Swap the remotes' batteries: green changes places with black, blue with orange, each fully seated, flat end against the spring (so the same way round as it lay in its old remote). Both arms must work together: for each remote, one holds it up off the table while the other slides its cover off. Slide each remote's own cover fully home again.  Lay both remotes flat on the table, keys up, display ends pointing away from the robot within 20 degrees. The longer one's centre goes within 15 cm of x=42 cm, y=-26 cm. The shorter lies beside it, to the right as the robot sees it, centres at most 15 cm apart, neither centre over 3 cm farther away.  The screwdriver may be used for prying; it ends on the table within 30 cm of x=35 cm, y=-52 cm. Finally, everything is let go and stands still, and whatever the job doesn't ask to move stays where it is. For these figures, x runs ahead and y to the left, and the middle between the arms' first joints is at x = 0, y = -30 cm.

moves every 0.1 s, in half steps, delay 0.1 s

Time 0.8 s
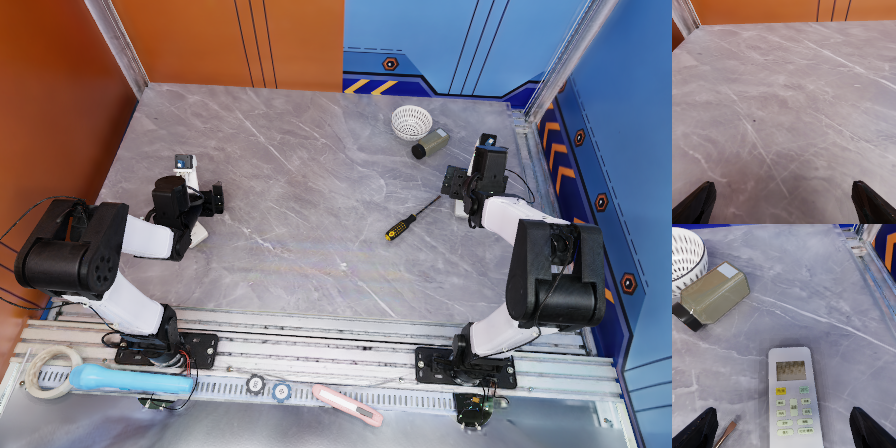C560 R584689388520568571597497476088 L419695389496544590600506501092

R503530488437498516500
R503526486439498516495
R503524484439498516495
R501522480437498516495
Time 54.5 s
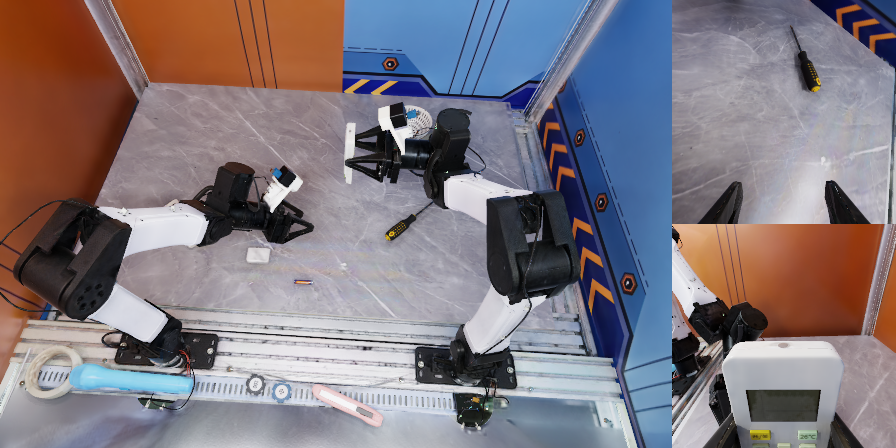C560 R508647373400501506506502600052 L487688359586547519539463415056

L550384555562542446500
L552378551564540446500
L549376547565540448500
L553370543563540450500
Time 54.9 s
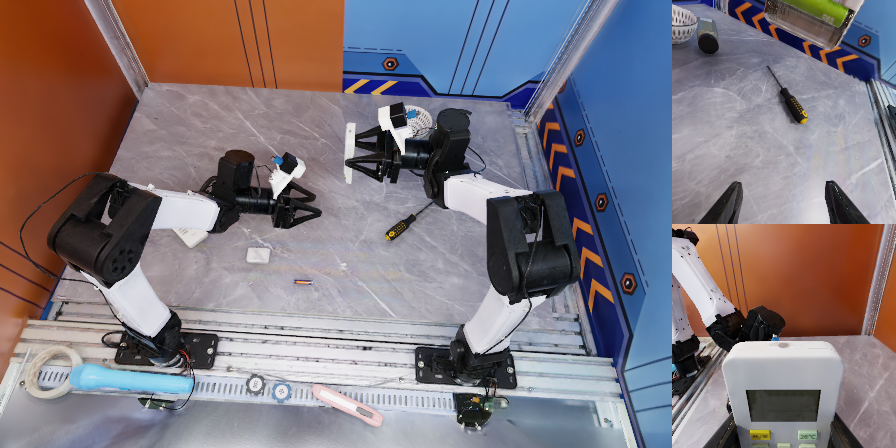C560 R508647373400501506506502600052 L493682366595529512521469407056

L553368541561538450500
L544386525551530458500
L531410510540522469500
L524428496533516478500
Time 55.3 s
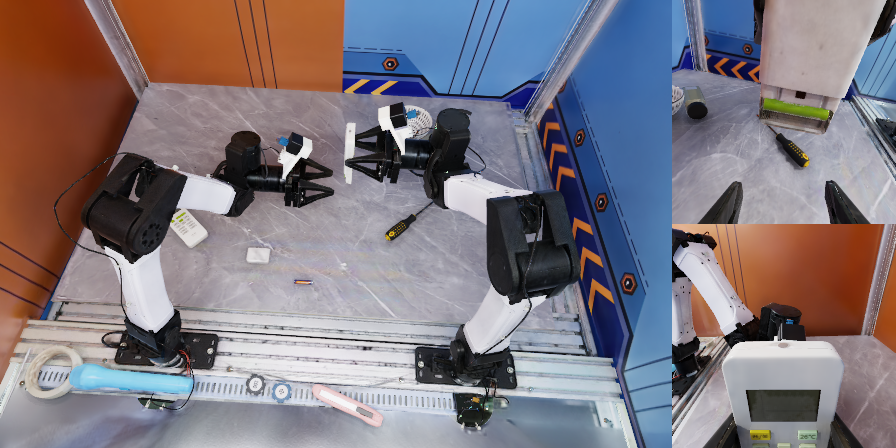C560 R508647373400501506506502600052 L501671373600509500502485401056

L520438499529512482500
L522446501525510484500
L524450500523508484500
L524452498523508484500
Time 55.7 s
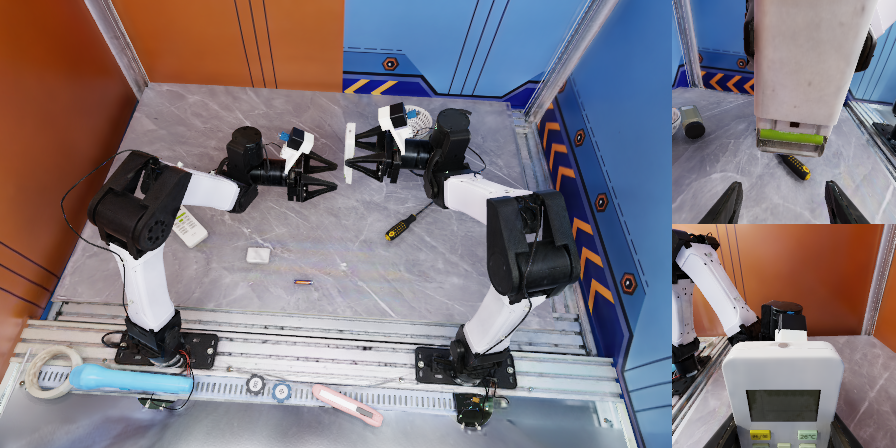C560 R508647373400501506506502600052 L503668374600505497498489401056

L518454499521506487500
L512456499521504489500
L508458499521504489500
L506458498521504489500
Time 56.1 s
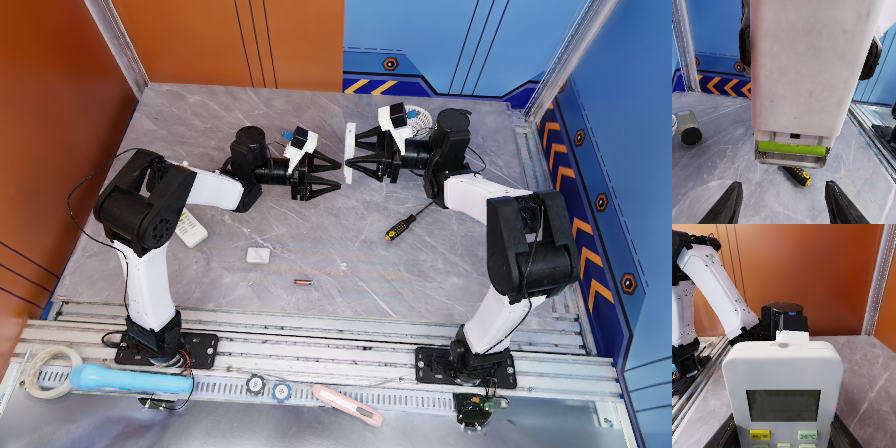C560 R508647373400501506506502600052 L505667374600504496497490401056

L506458498521504489500
L506460500519504489500
L506464498517504491500
L504474498514502493500
L502486498508500495500
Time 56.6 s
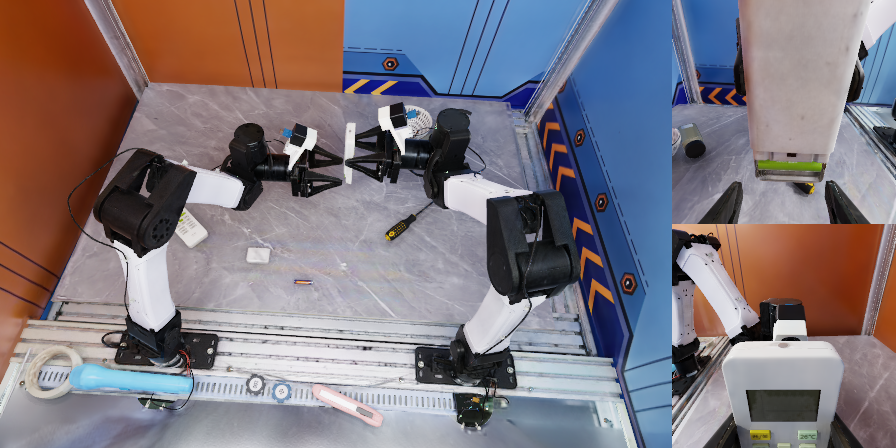C560 R508647373400501506506502600052 L505663374600501495495496400056

L500492498
L500496500
hold
hold
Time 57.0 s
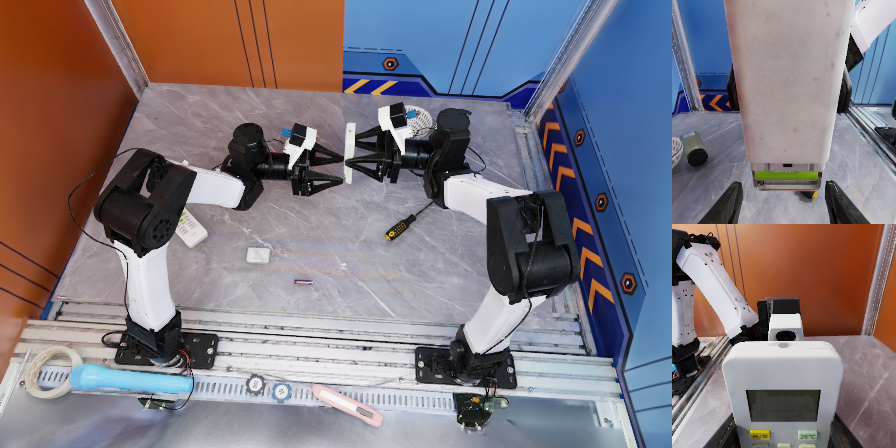C560 R508647373400501506506502600052 L506662374600500495495499400056

hold
L504502498
L510504497
L510504497
L506504500
L502504506
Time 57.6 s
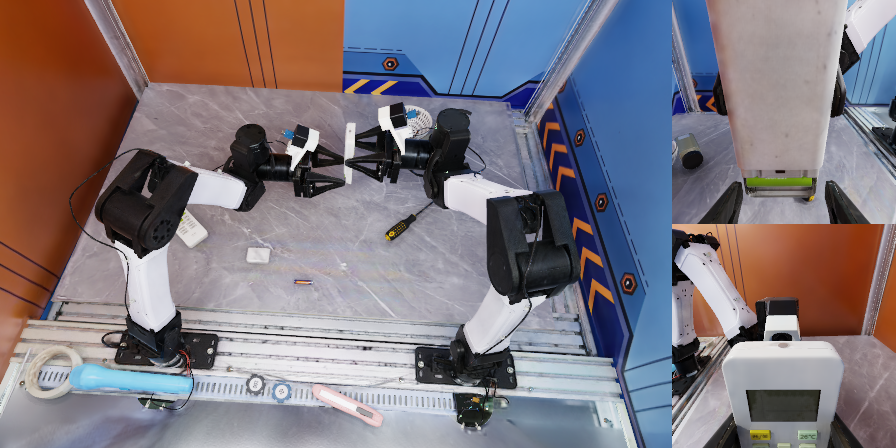C560 R508647373400501506506502600052 L507662372600500493493499400056

L501504508
L500504506
L500504506
L500504506
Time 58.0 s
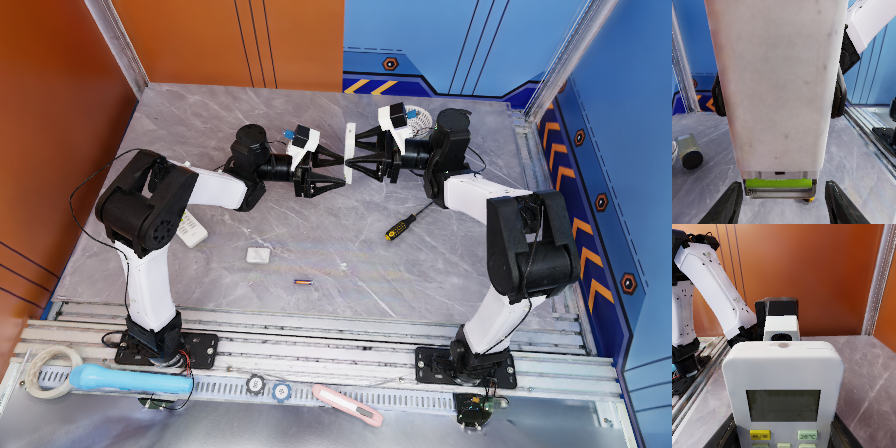C560 R508647373400501506506502600052 L507662372600500494494499400056

L500504504
L500504502498500502495
L500504502498500502495
L500504502498500502494
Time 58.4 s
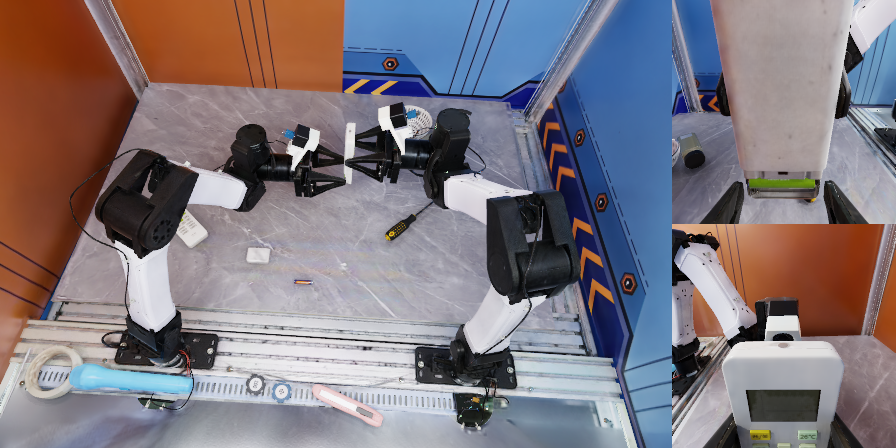C560 R508647373400501506506502600052 L507662373600500495495499400053

L500502502498500500494
L500500502500500500494
hold
hold
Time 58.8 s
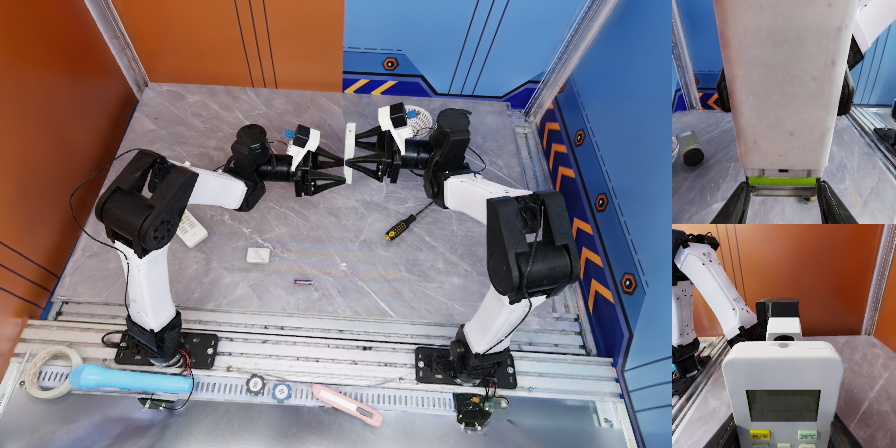C560 R508647373400501506506502600052 L507662373600500495495498400045

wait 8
L502500500
L504500500
hold
hold
hold
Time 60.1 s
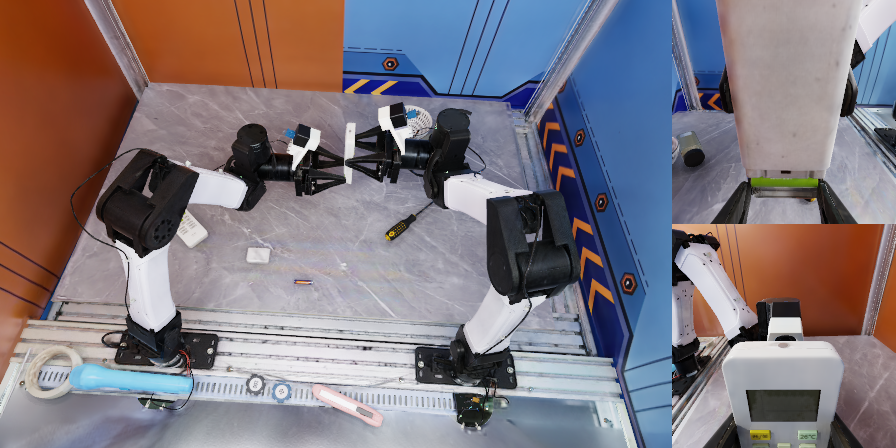C560 R508647373400501506506502600052 L507662373600500495495498400045

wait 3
L504500498
L506500498500498500500
L506500498
L506500498
L504500498
L504500496
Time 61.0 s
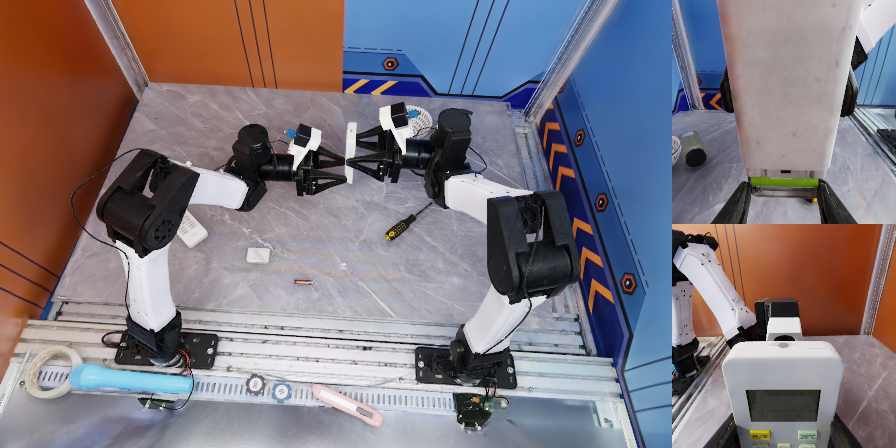C560 R508647373400501507507502600052 L508662373600500496496498400045

L502500496
L504500496
L502500496
L502500496
L502500496
L502500496
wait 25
L500500496
L500500496
L502500496
L502500496
hold
hold
hold
hold
hold
hold
hold
L500500496500502500495
L500500496500502500495
L500500498500502500494
L500500498500502500494
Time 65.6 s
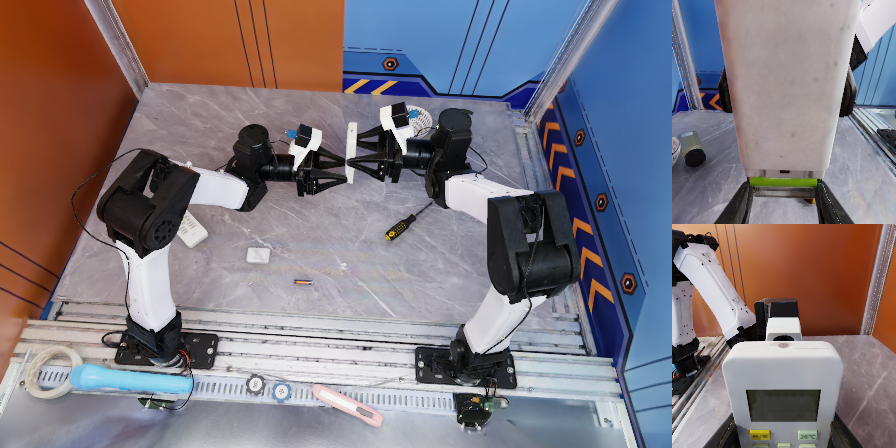C560 R508647373400501507507502600052 L508662373600500496496498400042

L500500498500502500495
L500500498500502500507
hold
hold
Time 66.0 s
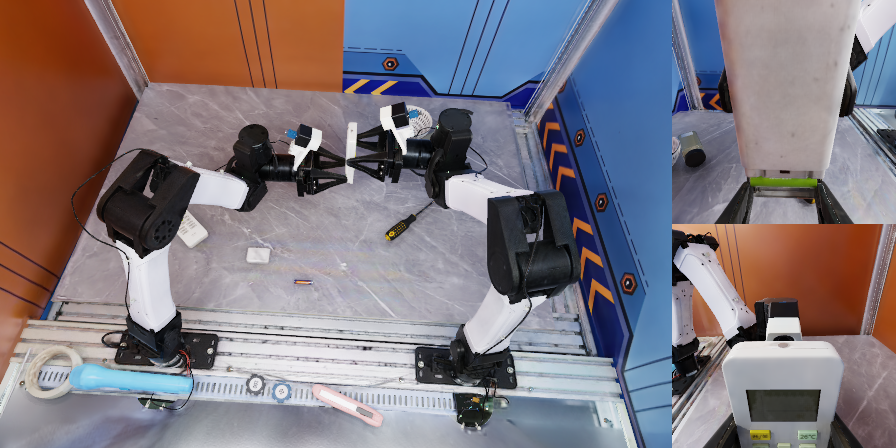C560 R508647373400501507507502600052 L508662373600500496496498400042

hold
hold
L498500500500500500519
L496500500500500500519
L496500498500500500512
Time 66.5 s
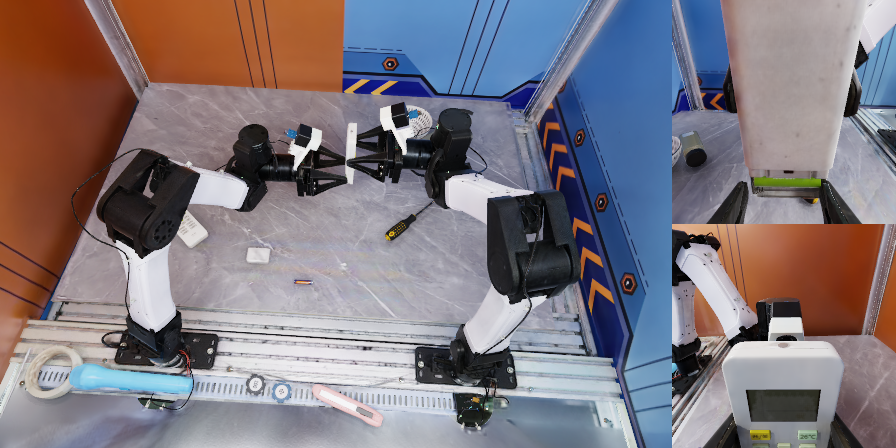C560 R508647373400501506506502600052 L508662373600500496496498400054

R506500506 L492500503
R515498507 L485500511
R512500505 L483500513
R510500505 L475500514
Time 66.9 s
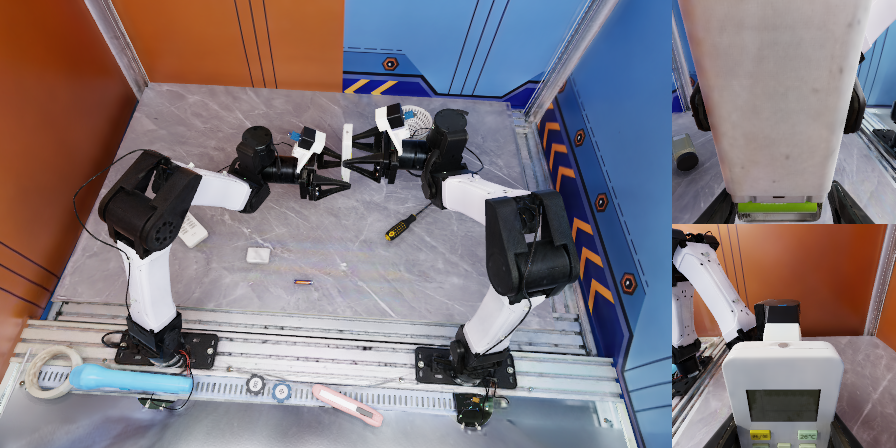C560 R507647373400501506506502600052 L510662371600500494494498400060

R506500502 L471500512
R506500502 L469500510500498500500
L468496508
L474492508
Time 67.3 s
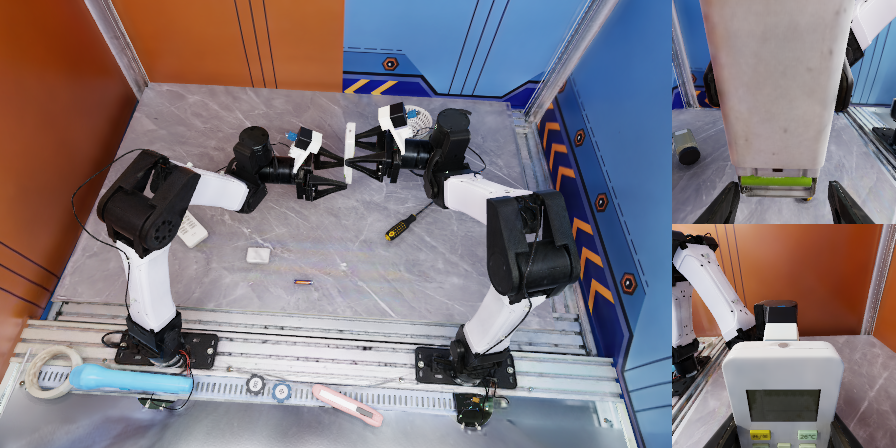C560 R508647373400501507507503600052 L507664372600501494494497400060

L486490505
L498488504
R498500496 L500488504
L498488504
L496488506
L496488506
L496488506
L496488506
L496488506
L496488506
L498488504
L500488502
L500488502
L500488502
L500490502
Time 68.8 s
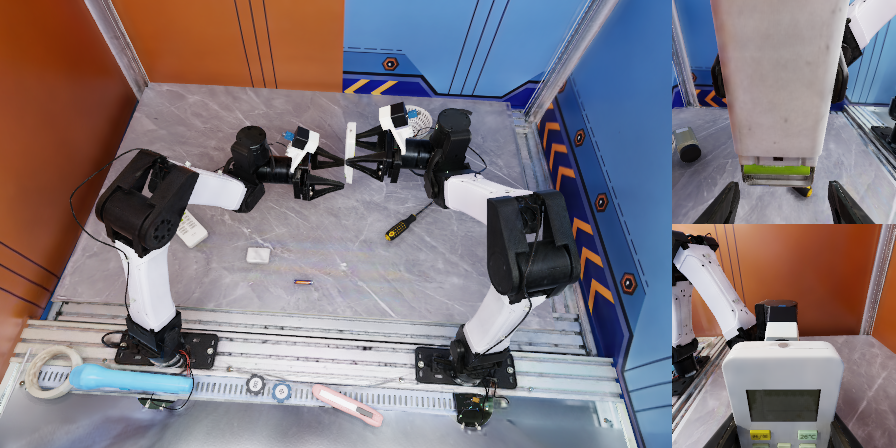C560 R508647373400501507507502600052 L506663372600501494494497400060

L500494502
L500496502
hold
hold
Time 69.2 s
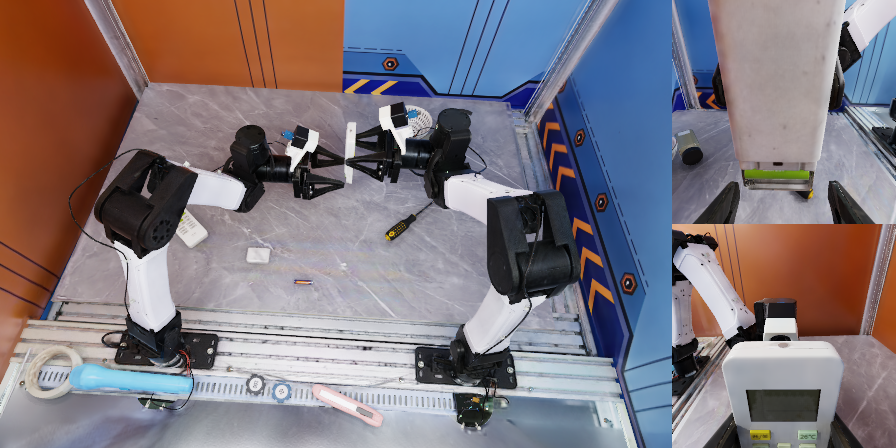C560 R508647373400501507507502600052 L506663372600500494494498400060

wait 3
L504498504
L507496510500502500500
L507498510
L504506506
L502520500494502502500
L502524498494502502495
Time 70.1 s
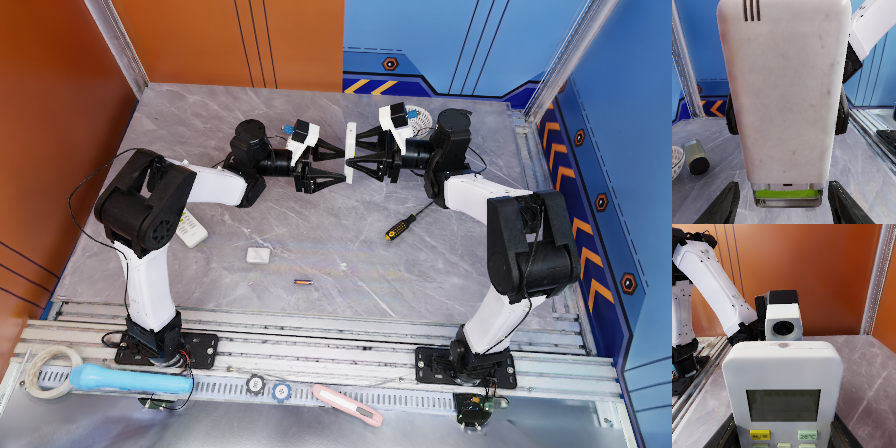C560 R508647373400501507507502600052 L507659374600498494494502400060

L502522498494502502495
L502522498494502502494
L500522500494502504500
L500520500494502502500
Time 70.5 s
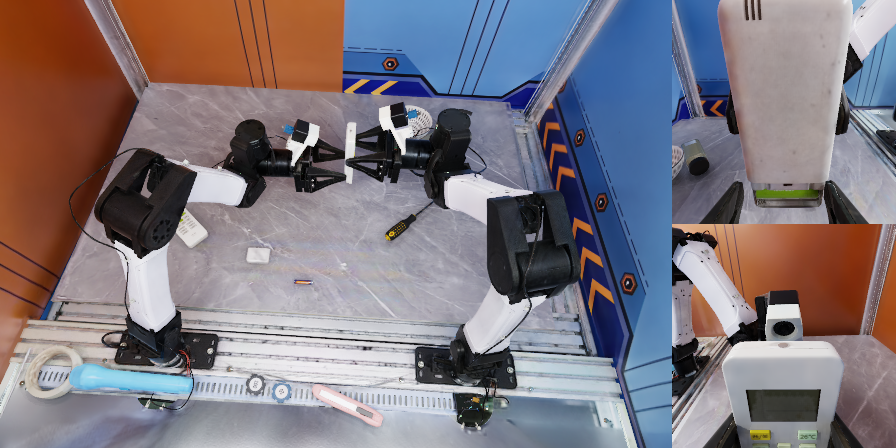C560 R508647373400501507507502600052 L507659374600498494494501400054

L500516500
L500512498
L500504498
L500498498500500500495
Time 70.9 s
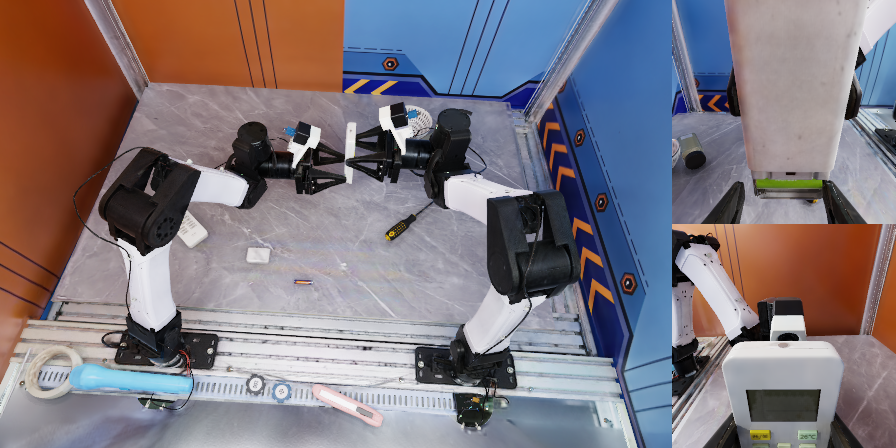C560 R508647373400501507507502600052 L507662374600499494494498400053

L500500498500500500495
L500500498500500500494
hold
hold
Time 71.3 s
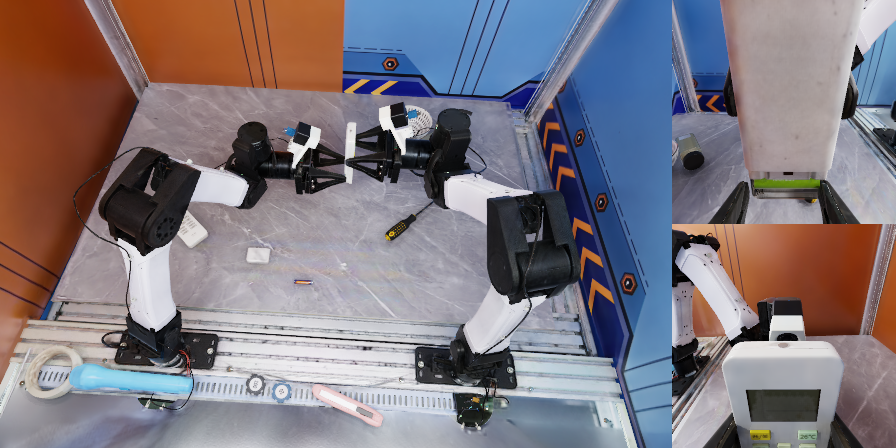C560 R508647373400501507507502600052 L507662374600499493493499400046

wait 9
L502498500
L504498500
L504498500
L502498502
L502498502
L502498502
L502498502
hold
hold
hold
hold
L504498500502498500500
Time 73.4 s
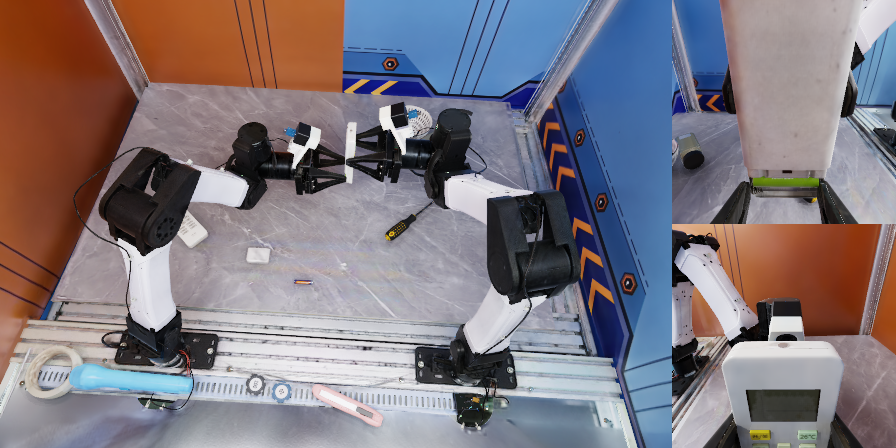C560 R508647373400501507507502600052 L508662374600499493493498400046

L506498500
L506498500
L504498498
L504498498
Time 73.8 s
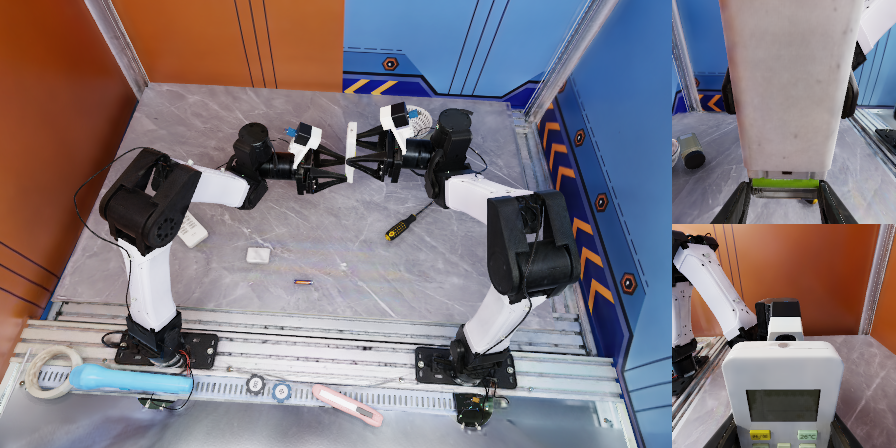C560 R508647374400501508508502600052 L508662374600499494494498400046

L504498498
L504498498
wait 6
L502498498500500500495
L502498498500500500495
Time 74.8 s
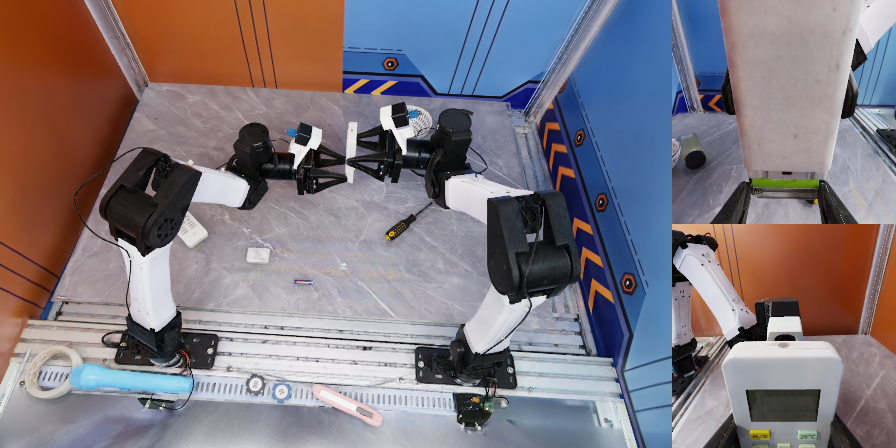C560 R509647374400501508508502600052 L508662374600499494494499400045

L500498500500500500494
R496498498 L500498500500500500494
R496498498 L500498500500500500495
R496498498 L500498500498500500495
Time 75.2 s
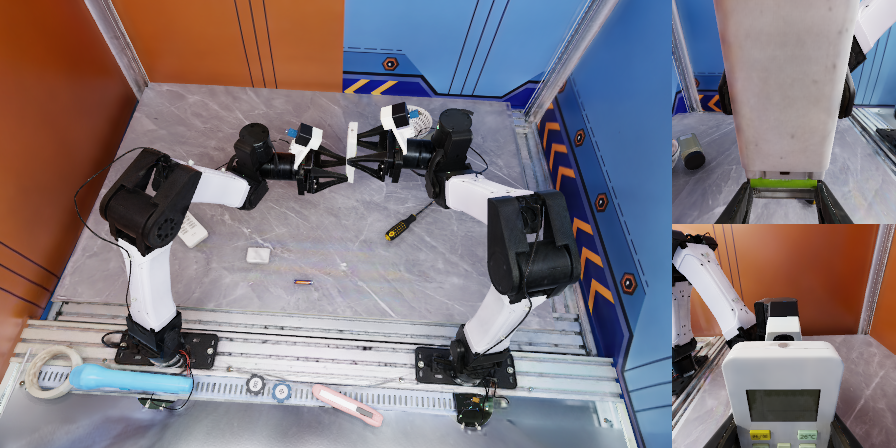C560 R509647374400501508508502600052 L508662374600500494494499400042

R496498498 L500498500500500500507
hold
hold
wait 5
L498498500500500500519
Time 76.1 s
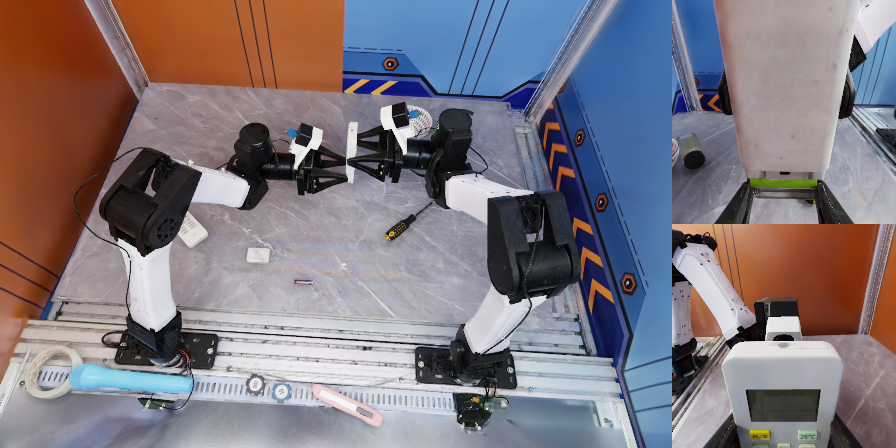C560 R509647374400501508508502600052 L508662374600500494494499400042

L496498500500500500519
L496498498500500500511
R500496506 L498496494
R500498506 L498496494
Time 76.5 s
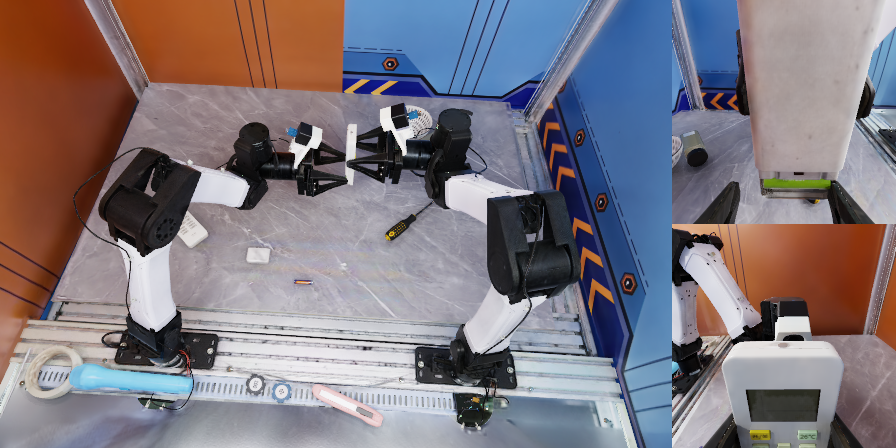C560 R508647373400501505505503600052 L508663375600500496496498400060

R500498506 L498496494
R500498506 L490496497
R501498508 L484496497
R500498506 L478496497
R501496508 L472496498
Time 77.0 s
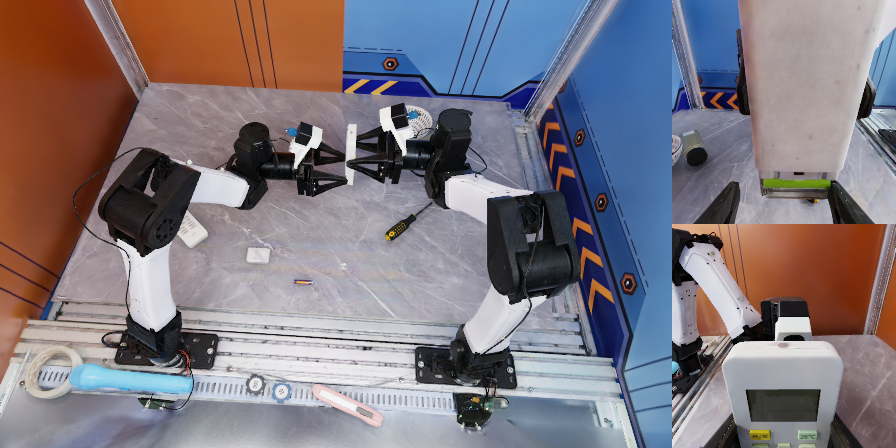C560 R508647372400501505505503600052 L508663374600500496496497400060

R503498508 L474496498502504498500
R505498508 L484496497502506498500
R507498510 L494496496504506498500
R507498508 L494496496504506498500
R507496508 L492496499504504498500
R507498508 L490496501
R507498508 L490496501
R505498508 L490496499504506498500
R504498506 L490496499504506498500
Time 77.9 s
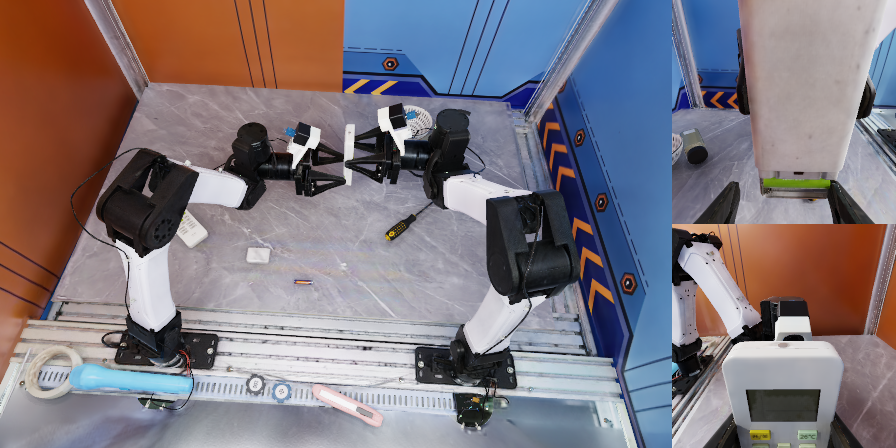C560 R507647372400501506506503600052 L507663374600501496496497400060

R502498504 L492496499
L494496498
L496498500
L496500504
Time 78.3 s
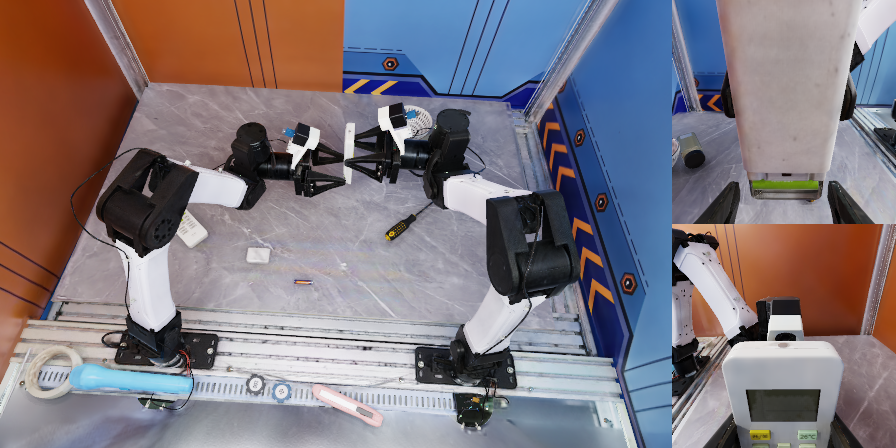C560 R507647373400501507507502600052 L507662373600500493493499400060

L496502506
L498504506
L500506504
L500506502
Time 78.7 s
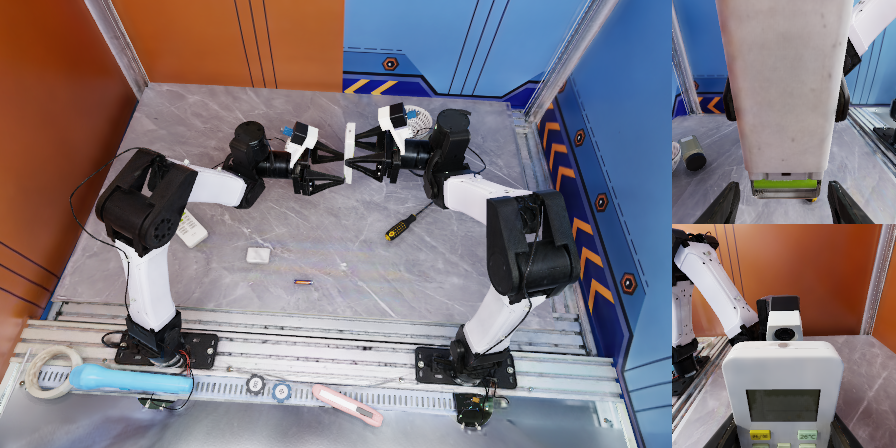C560 R508647373400501507507502600052 L506661374600499493493500400060

L500506502
L500506502
L500506502
L500506502
L500506502
L500506502
L500504500
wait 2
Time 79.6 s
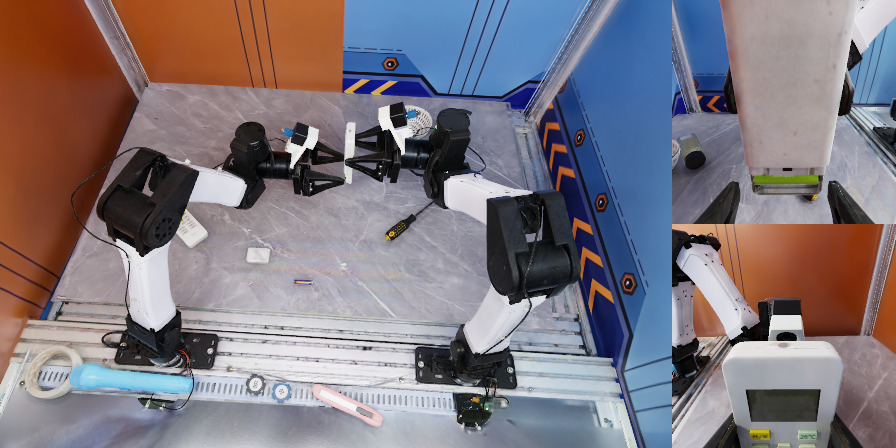C560 R508647373400501507507502600052 L506662374600499493493499400060

hold
L504502498
L506502498
L506504498
L506502496
L506502496498500500495
L506502496498500500495
L504502498498500500494
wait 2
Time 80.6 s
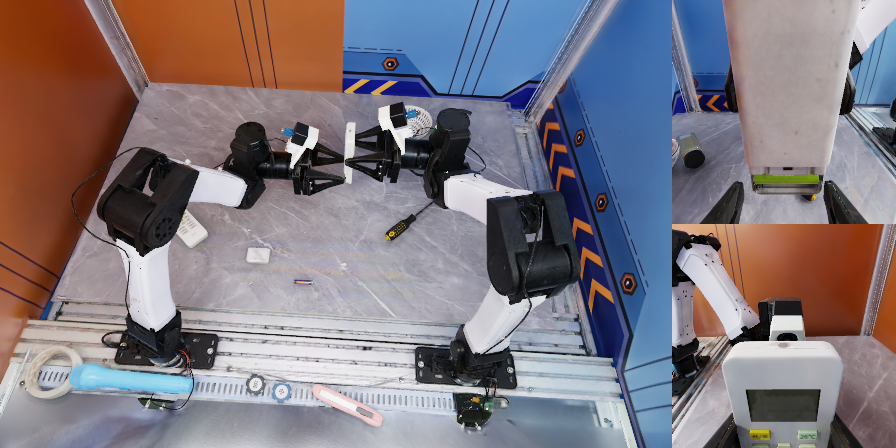C560 R508647373400501507507502600052 L506662374600499493493499400053

hold
hold
hold
L502500498500500500495
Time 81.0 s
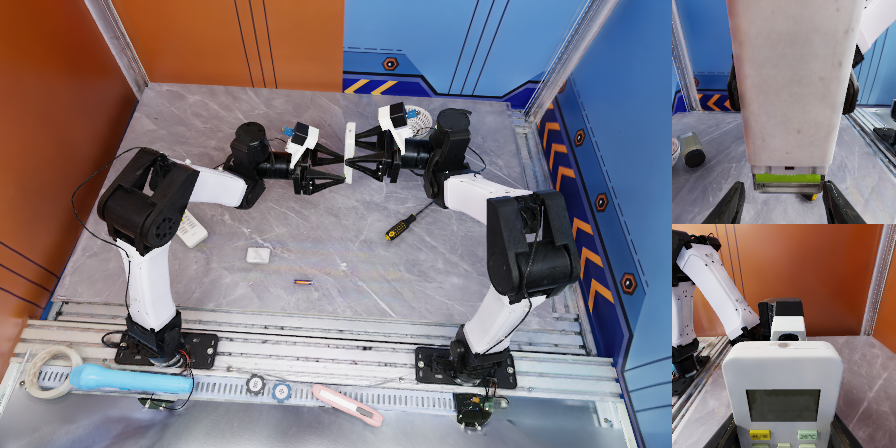C560 R508647373400501507507502600052 L507662374600499494494498400053

L500500498500500500495
L500500498500500500494
hold
hold
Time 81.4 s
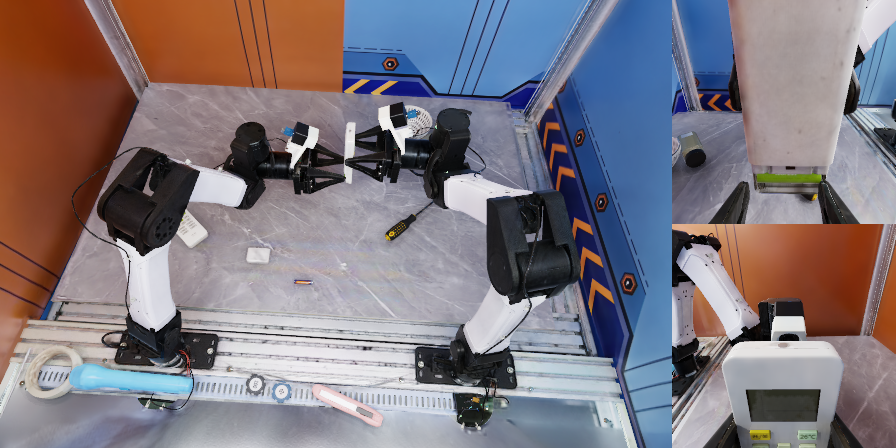C560 R508647373400501507507502600052 L507662374600499494494498400046

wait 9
L500500496500502500500
L499500492500504500500
L499500492
L500500494
L500500494
L500498496
L500500496
hold
hold
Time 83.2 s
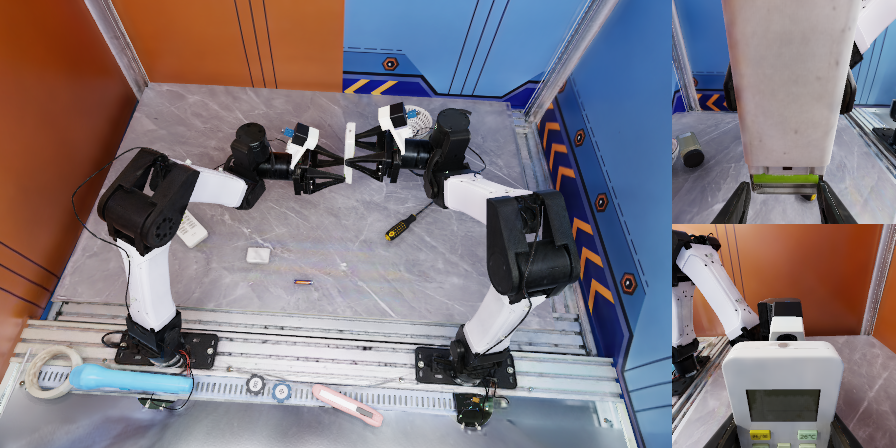C560 R508647373400501507507502600052 L507662374600499493493498400045

hold
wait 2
L504500500
L508500499500498500500
L508500499
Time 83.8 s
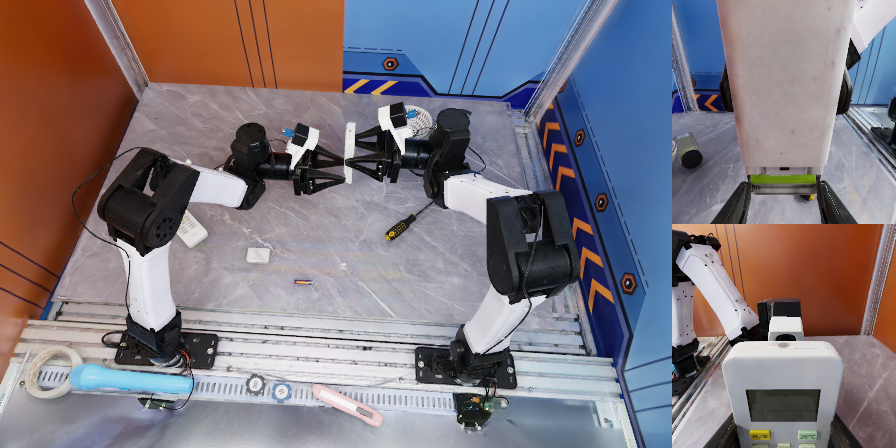C560 R508647373400501507507502600052 L507662373600499492492498400045

L506500502
L504500502
L502500502
hold
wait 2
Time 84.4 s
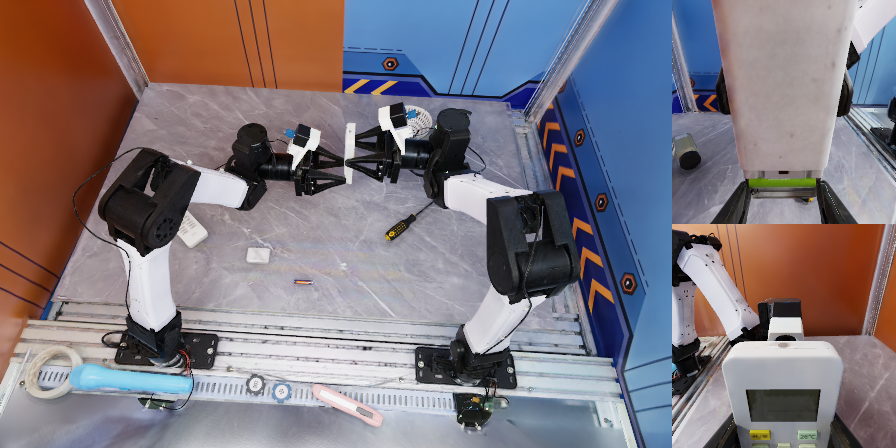C560 R508647373400501506506502600052 L507662373600499492492498400045

hold
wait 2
L502500502500498500495
L504500502500498500495
L502500500500498500494
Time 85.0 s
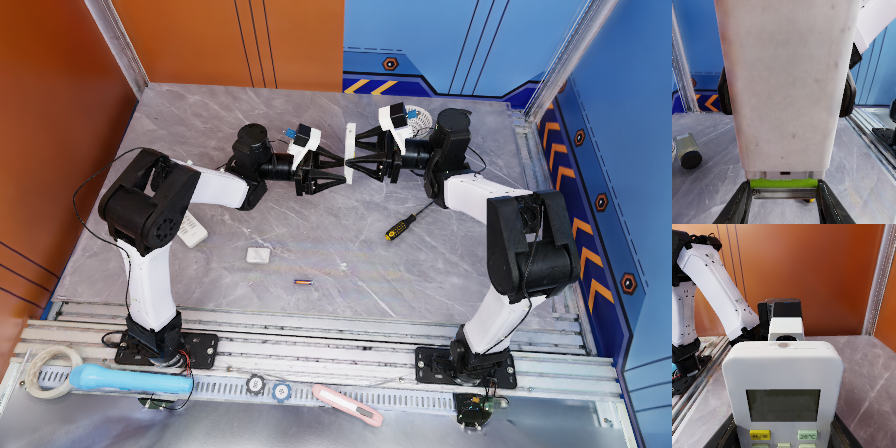C560 R508647373400501506506502600052 L508662373600499493493498400043

L502500500500498500495
L502500500500500500495
L502500500500500500507
hold
